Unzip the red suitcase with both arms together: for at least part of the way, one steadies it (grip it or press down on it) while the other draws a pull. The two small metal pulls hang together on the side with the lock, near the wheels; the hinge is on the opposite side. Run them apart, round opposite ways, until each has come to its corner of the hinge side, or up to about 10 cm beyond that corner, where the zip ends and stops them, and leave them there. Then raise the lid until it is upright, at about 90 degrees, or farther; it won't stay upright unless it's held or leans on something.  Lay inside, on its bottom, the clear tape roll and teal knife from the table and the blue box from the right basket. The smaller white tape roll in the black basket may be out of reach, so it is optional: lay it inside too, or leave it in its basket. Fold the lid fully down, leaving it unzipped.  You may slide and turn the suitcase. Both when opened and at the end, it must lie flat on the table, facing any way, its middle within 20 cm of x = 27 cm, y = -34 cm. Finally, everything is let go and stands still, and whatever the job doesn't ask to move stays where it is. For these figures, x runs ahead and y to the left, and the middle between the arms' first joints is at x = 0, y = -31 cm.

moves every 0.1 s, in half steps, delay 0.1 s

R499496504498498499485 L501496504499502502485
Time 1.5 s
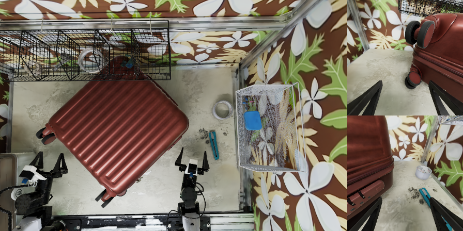C586 R519710227520522595598493481092 L367706224510516598599490491091

R496492507498498499485 L503492509499504502485
R491478514496494499492 L504482518497510503491
R486460523498492499500 L507468530498514506500
R482444523496490499500 L509454535499520510500
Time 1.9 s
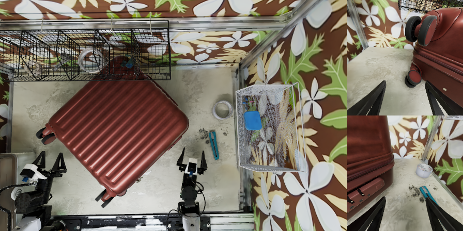C586 R519710228519525595598493482077 L367706226511518598599490490076

R475446517490486499500 L514456534494526513500
R472452503482484498500 L515458526487532515500
R465456492476480496500 L516456520484536516500
R458460480470476496500 L518458510482540515500
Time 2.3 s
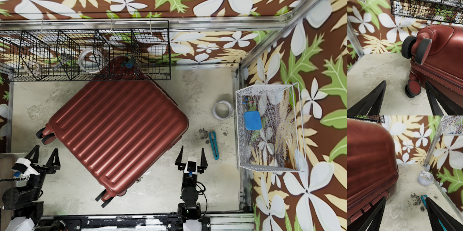C586 R516699231514525596599493487077 L367697232520519596598494481076

R455462470466476495500 L518462502479542514500
R449462462462474494500 L514466496477546513500
R446460454460472493500 L511464491479550512500
R444462448460472493500 L510470489482552509500
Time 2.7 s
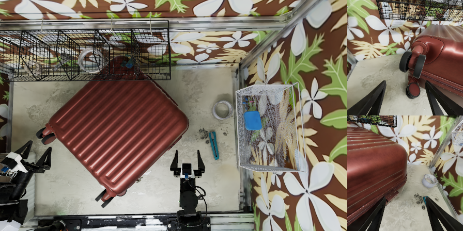C586 R509688228504535593600491500077 L366688235534528590594499465076

R444464441462474494500 L511482487484554505500
R453476446468478494500 L515498486482548503500
R453474446468478494500 L513504485485546499500
R451468446468478494500 L513498485492544497500
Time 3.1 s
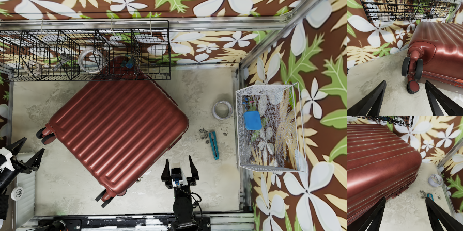C586 R501681222493549587599490514077 L364684236550535579585499447076

R449456449472478495500 L508492488495540496500
R441458457472476495500 L508490490499534496500
R437470460468476496500 L510488489499530496500
R440478465468476496500 L510488489502524494500
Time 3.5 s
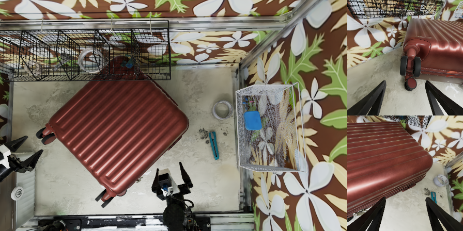C586 R491672216483558579596490528077 L364684236562538569576496435076

R435478472470478494500 L508488490502518494500
R430480475470478494500 L507490492501512496500
R427480480472480495500 L506488494503510497500
R427488484472482495500 L503486497503508497500
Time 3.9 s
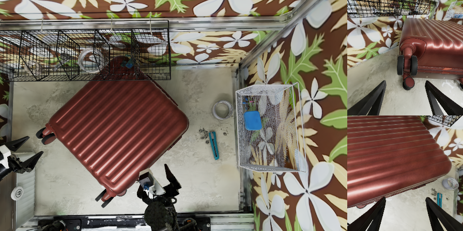C586 R479668214475569567590492542077 L364684235566537565571495430076

R425494485472484495500 L503486497503506497500
R424498487472486495500 L503488499503504497500
R448500487478490495500 L503494499
R458502486482494496500
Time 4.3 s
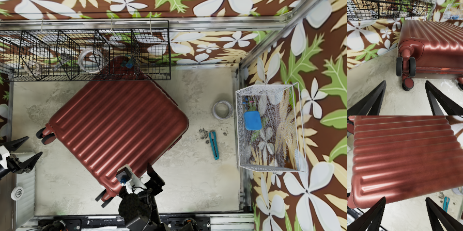C586 R467666214471577557586494551077 L365683235568536564570496429076

R467500485486496497500
R462496487488494498500
R465498491490496499500
R473498493490496499500
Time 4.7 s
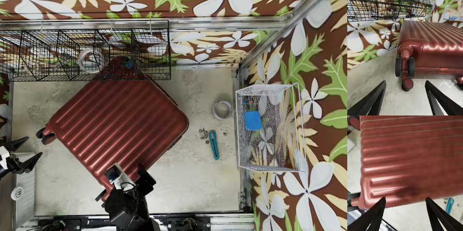C586 R459667213470582549583497556077 L365683235569535563569495428076

R477498492492498499500
R481496494492498499500
R480496491494498500500
R479496493494498500500
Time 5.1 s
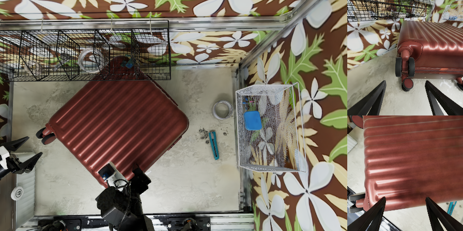C586 R456668213471584545582498557077 L365683235569535563569495428076

R479498493494496500500
R485498495
R492496493
R496496492
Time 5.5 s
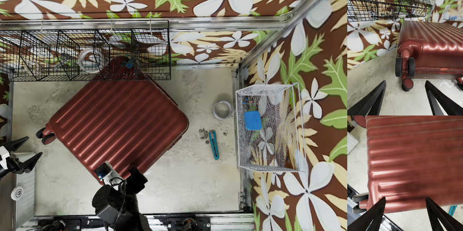C586 R453668213470585543581499559077 L365683235569535564569495428076

R496494494
R496492494
R496492494
R497494497
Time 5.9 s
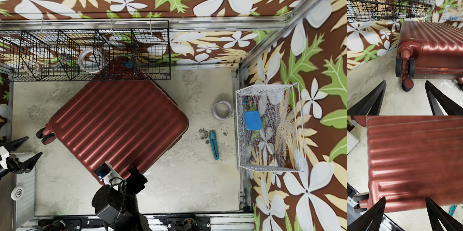C586 R453668212470585543581499559077 L365682235569535564569496428076

hold
hold
hold
hold
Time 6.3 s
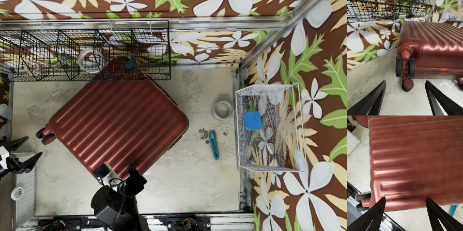C586 R453667212470586542581499559077 L365682235569535564569496428076

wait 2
R500502500 L503504503
R500506500 L506506508
R500514500 L514510515
R500522500 L521514520496502499500
R500530500 L531520527
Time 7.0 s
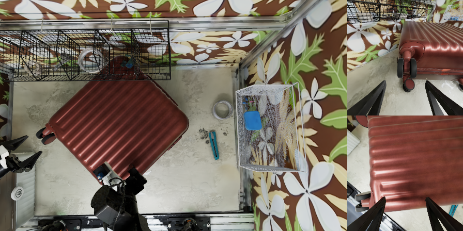C586 R453668212470586542581499559077 L365683236568535564570496428076

R500526500 L533520528
R499514502 L529514527
R499504502507502504500 L523510525
R500506500505502504500 L518510521
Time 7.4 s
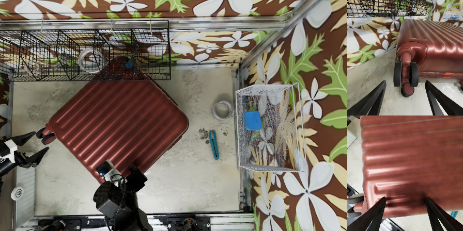C586 R452673212471587540581499559077 L370685240569536563569494428076

R503508499 L517512518
R503512497 L516512516
R506514496 L516512516
R506518496 L516512514
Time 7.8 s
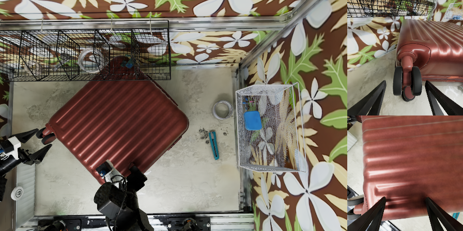C586 R452673212470585542581500559077 L372686242569535563569494428076

R506520496 L516512514
R506520496 L513510511
R506520496 L510508508
R506520494 L507506504
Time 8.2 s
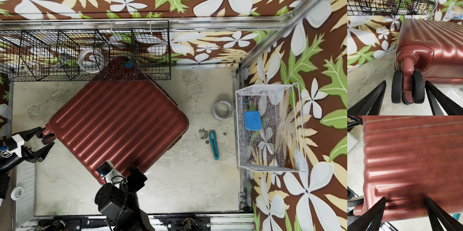C586 R452673213469584544581500559077 L373687244569536563569494428076

R506520494 L506506502
R507520492495500496500 L506506502
R507520492496500494500 L508506501
R506518494494500494500 L506506500
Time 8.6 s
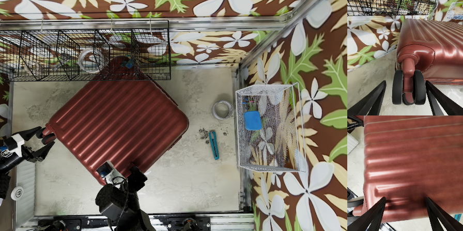C586 R452673213468583545581500558077 L373687244569535564569495428076

R506518494494500494500 L504504499
R506518494494500494500 L500504500
R506518494494500494500 L500504500
R506518494494500494500
R506518494494500494500
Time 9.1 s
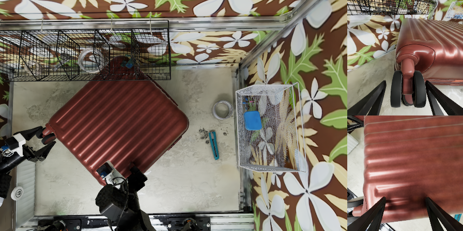C586 R452673213468583545581500558077 L374688245569536563569495428076

R506518494493500496500
R504518493493500496500
R504518493494500494500
R506518494494500494500
R506518494494500494500 L501502498500500500460
R504518493493500496500 L501502498500500500460
R504518493493500496500 L501502498500500500460
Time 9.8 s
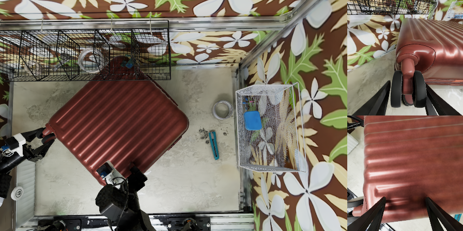C586 R452673213468583545581500558077 L374688244569535563569494428052

R506518494493500496500 L497502501499498502460
R506516494494500494500 L496502501499498502460
R506518494494500494500 L497502501499498502460
R508516494494500494500 L499500502502498501490
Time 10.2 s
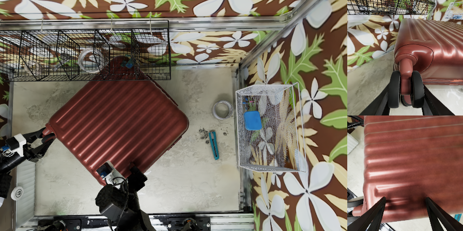C586 R452673213468583545581500558077 L375688244570535563568494427047

R508516494493500496500 L501498503503498499490
R512516496493500496500 L504492506506498496490
R513516498495500496500 L509488509509500492490
R518516497495502496500 L515488513509500491490
R520514496493502496500 L520488517512500489490
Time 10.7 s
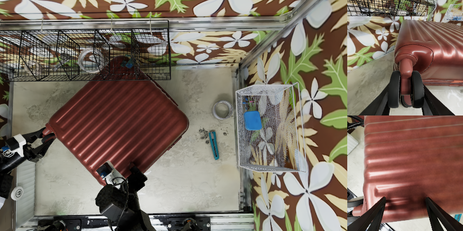C586 R452673213468583546581500558077 L375688244570533564569494428047

R526516498494502494500 L525488521515502488490
R530516499494502494500 L530490525515504486490
R534516501494504494500 L538490525515506486490
R538516500492504493500 L542490527515506486490
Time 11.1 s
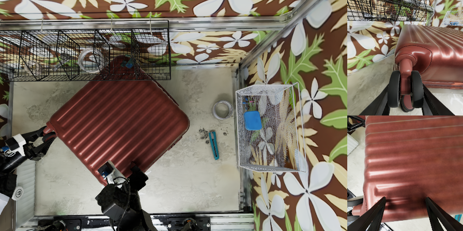C586 R453673214467582546581500558077 L376687246571526565568494427046

R542516501492506493500 L547492528513504487490
R544516500492506493500 L553492530513506487490
R547516499492508493500 L559494532509506491490
R546516496492508493500 L559494530506506494490
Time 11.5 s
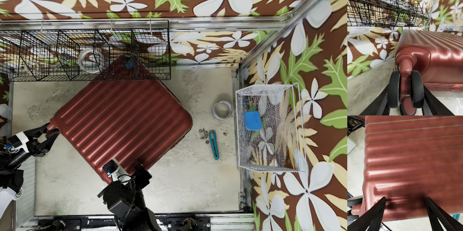C586 R456673215468582547582500557077 L379687250574518565566495425046

R542516493492508493500 L558494528503506497490
R535516491492506493500 L549494523501506498490
R533516490490506492500 L548496520501506498490
R531516489490506492500 L547494518500506500490
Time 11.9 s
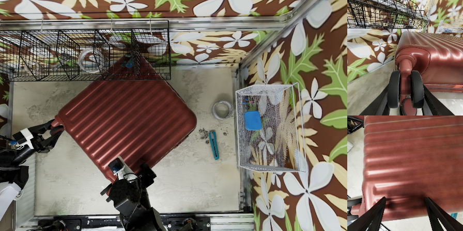C586 R459673217469582548584500554077 L383687252576516564565495424046

R531516489490506492500 L547494518500506500490
R531516489489506494500 L549496518500506500490
R531516489491506495500 L551496519500506500490
R531516489491504495500 L551496519500508500490
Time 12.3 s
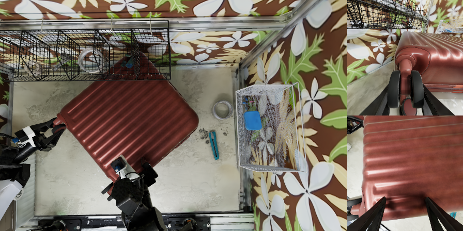C586 R461673217470582549585500553077 L385687254576515563564495423046

R527516488492504493500 L546496515500506500490
R523516487490504492500 L541496509
R520516485490502492500 L536496506
R520514485490502492500 L536496506
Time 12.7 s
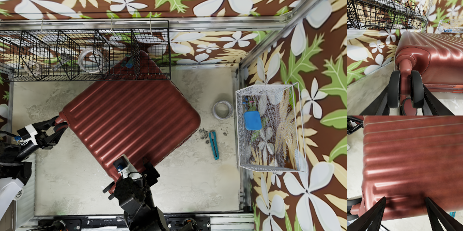C586 R462673218471582549586500552077 L387687255577515562563495423046

R520516485490502492500 L536496506
R520516485490502492500 L536496506
R518516485489502494500 L536496506
R518514485489502494500 L536496506
R520516485490502492500 L536496506
R520514485490502492500 L536496506
R520514485490502492500 L536496506
R518514485489502494500 L536496506
R518516485489502494500 L536496506
R518516485490502492500 L536496506500504500520
R520514485490502492500 L536496506500504500520
R520516485490502492500 L536496506500504500518
R518514485489502494500 L513494506
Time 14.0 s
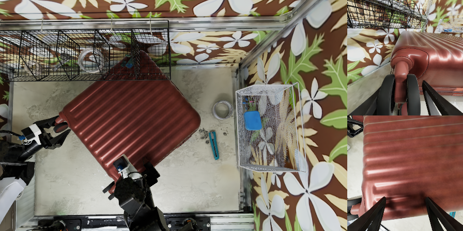C586 R462673218470582549586500552077 L391688256577516562563495423064

R518514485489502494500 L503490503
R518514485489502494500 L499490502
R518514485490502492500 L501494498
R520514485490502492500 L492496491
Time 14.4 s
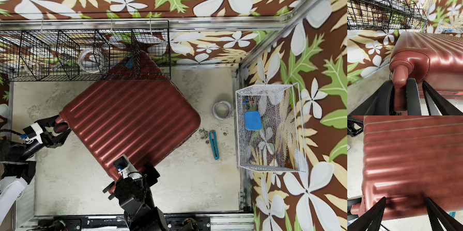C586 R462673218470582549586500552077 L392687257577516562563495423065

R520514485490502492500 L484496484
R518514485489502494500 L470494471
R518514485489502494500 L454492461
R518514485489502494500 L448482447
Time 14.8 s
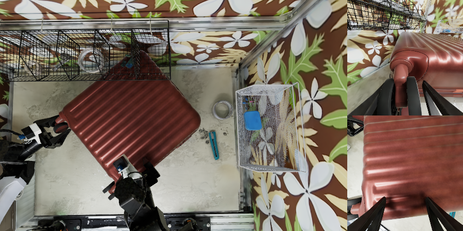C586 R462673218470582549585500552077 L389687256578515561562494422065

R518514485490502492500 L451470437
R518514485490502492500 L463454429506498502500
R520514485492504493500 L471448423506496502500
R518514485489502494500 L497446415505490504500
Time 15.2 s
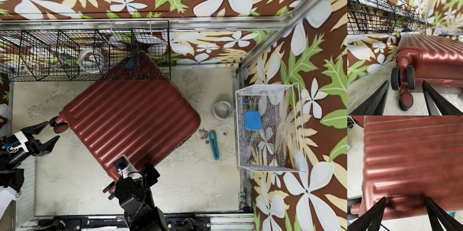C586 R462673218470582549585500552077 L381682248576514563564495424065

R518514485489502494500 L519444411505488504500
R518514485489502494500 L544460424503484503500
R518514485492504493500 L561476442501482503500
R519514487492504493500 L564494458497480501500
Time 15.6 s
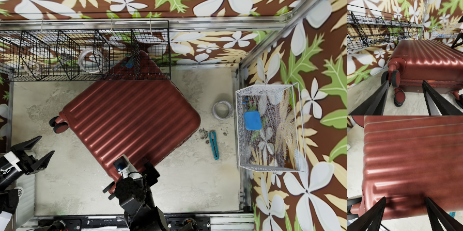C586 R462673218470582549585500552077 L386671235574511566567502426065

R518514485490504492500 L556506464496478501500
R518514485489504494500 L551504466496474501500
R518514485489504494500 L541502472497474501500
R518514485489504494500 L542502470500474500500
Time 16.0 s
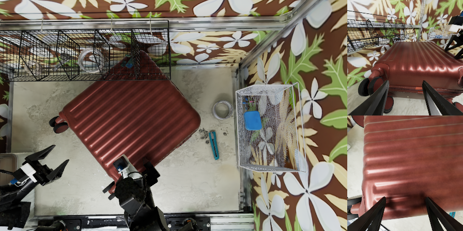C586 R462673218470582549585500552077 L400668228572511569569503428065

R518514485489504494500 L542506470500474500500
R518514485489504494500 L530510474498476499500
R518514485489504494500 L530504472501476498500
R518514485489504494500 L531502470503474499500
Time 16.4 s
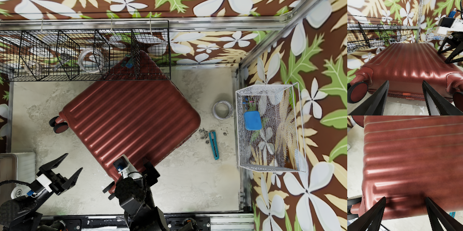C586 R462673218470582549585500552077 L412667222569510572572504431065

R518514485489504494500 L523506476503476499500
R518514485489504494500 L527500471503476499500
R518514485489504494500 L525498470503472497500
R518514485489504494500 L518496472503476497500
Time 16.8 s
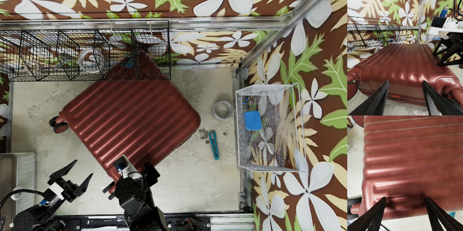C586 R462673218470582549585500552077 L421667216565510575575504434065

R518514485489504494500 L520494466505476497500
R518514485491504495500 L516492470506472496500
R518514485489504494500 L513492473506476496500
R518516485489504494500 L516492470506476496500
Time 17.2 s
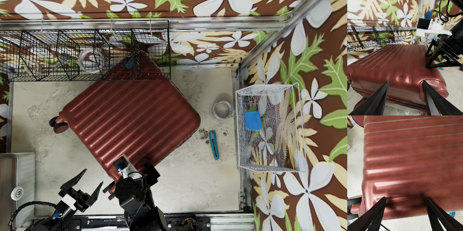C586 R462673218470582549585500552077 L430666207562509578578505437065

R518514485489504494500 L518494472506472496500
R518514485489504494500 L517494474503476497500
R518514485489504494500 L523490468504476495500
R518514485489504494500 L522480472507472492500
